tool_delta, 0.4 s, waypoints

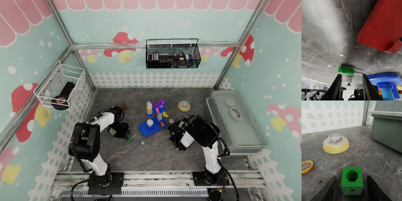R 258 857 482, 50 20 84, 86 -1 -51, 51. L -159 848 369, 39 92 -10, 25 0 97, 33. Camera 883, 0 78 63, 100 0 0

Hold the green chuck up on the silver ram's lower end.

R500500500500500499501 L503501495500502501501
